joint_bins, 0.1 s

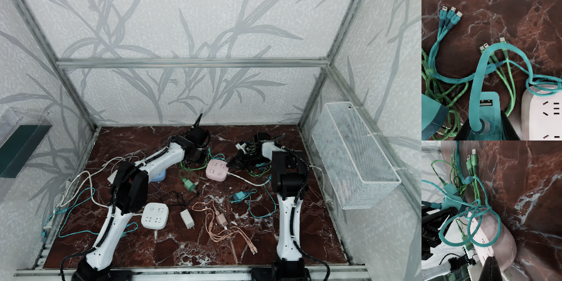R joints 1 135 95 -41 -58 12, 457 -157 40, 6 85 -53, -8 -52 -85, 0. L joints -35 141 121 -44 -9 -16, 490 -12 56, 44 -13 -89, -29 -96 -1, 26. Camera -113 -64 902, 64 -1 -77, -1 -100 0

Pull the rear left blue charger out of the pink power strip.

128 126 128 124 130 128 0 128 128 125 130 128 128 31
